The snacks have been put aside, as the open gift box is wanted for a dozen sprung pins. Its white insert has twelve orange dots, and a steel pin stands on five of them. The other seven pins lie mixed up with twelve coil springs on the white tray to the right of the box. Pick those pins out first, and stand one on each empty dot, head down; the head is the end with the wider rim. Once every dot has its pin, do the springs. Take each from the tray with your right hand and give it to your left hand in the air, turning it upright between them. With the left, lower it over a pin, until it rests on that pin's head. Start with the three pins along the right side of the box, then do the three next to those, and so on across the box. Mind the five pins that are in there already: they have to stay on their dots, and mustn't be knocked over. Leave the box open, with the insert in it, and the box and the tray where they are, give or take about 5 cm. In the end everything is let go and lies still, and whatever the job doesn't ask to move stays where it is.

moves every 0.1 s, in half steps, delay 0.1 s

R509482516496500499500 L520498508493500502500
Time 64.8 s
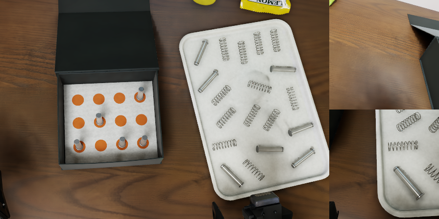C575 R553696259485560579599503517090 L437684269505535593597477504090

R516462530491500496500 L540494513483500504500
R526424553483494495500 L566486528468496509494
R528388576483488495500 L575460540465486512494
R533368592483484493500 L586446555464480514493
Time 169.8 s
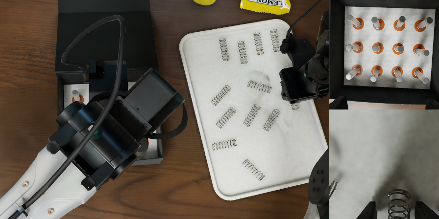C575 R591717316499600498598501521014 L494670288496593535600501509059

R499498497500500500488
R499498497500500500488
R499498497500498500488
R500490500503498499490
R501480503505498498490
R497454501502500501490
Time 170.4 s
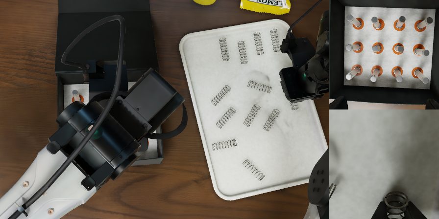C575 R591717316499600498598501521014 L494670288496593535600501509059

R496428499
R458402497497530518490
R421382504500560532490
R382386501493588545490
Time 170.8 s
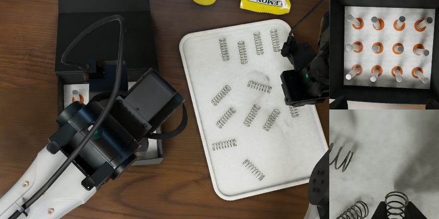C575 R586711309491599487599510509014 L494670288496593535600501509059

R354396499486604552490
R336404496474610556490
R332408490461612560490
R329410482446608561490
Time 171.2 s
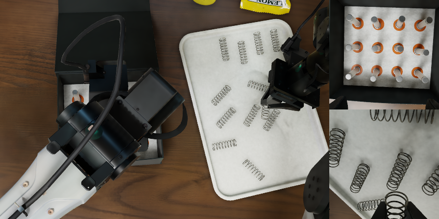C575 R565701305461590484585529456014 L494670288496593535600501509059

R327410475434606560490
R327408475424598558490 L511498504493500484500
R329404472415592557490 L524494509486500471500
R343410477425574550490 L548490514469500441486
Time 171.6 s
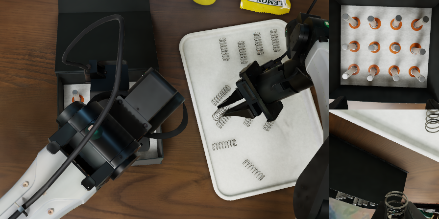C575 R540694298430569479545519413014 L496671288501594533600496509059

R357418483436558544490 L566480524457500419486
R391432492460538530490 L585478529457502417488
R419442494477524521490 L600486524459508424494
R452450501490514513490 L590510512468508449500
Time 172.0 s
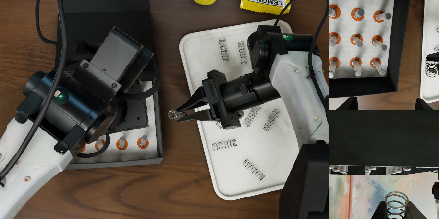C575 R522689295417553480523499403014 L505669293536592517591462515041

R473456502496510509490 L569526505477504470500
R484462502502506507490 L547532506487500484500
R487462501504502506490 L536540508492500493500
R489462502506502507490 L528548500490500498500
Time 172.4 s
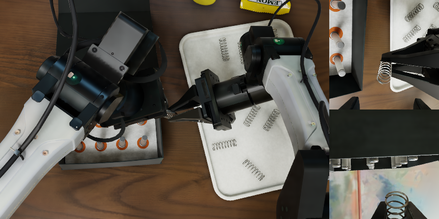C575 R520688295416551481519495402014 L513671296548587512585450515041

R488464504508500507490 L525554497489500500500
R490468503507500505490 L516544498491498501500
R492480503 L507532498491498501500
R497488503 L503522497493500502500
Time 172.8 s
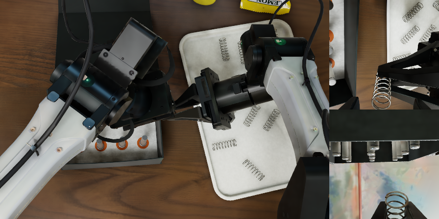C575 R519685295415549482519497402014 L516676295549587511585450516041

R499492504 L504520500493500502500
R500494504 L504520500493500502500
R500496504 L504520500493500502500
R499500502 L503516499
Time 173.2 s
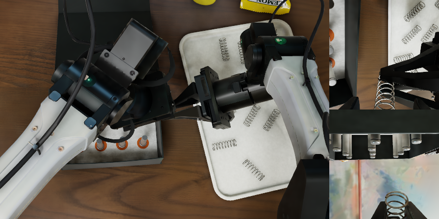C575 R519684296415549483519498402014 L516678295548587509586451517041

L503506499
hold
hold
L500500500500500500460
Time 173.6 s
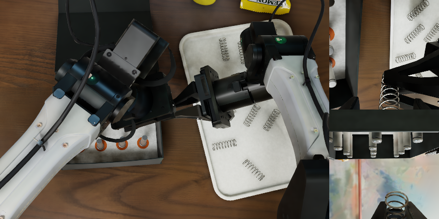C575 R519684296415549483519498402014 L516678295548587508585451518041

L499498502500500500460
L497500501499500502485
L497500501501500503487
L499498504502500501487
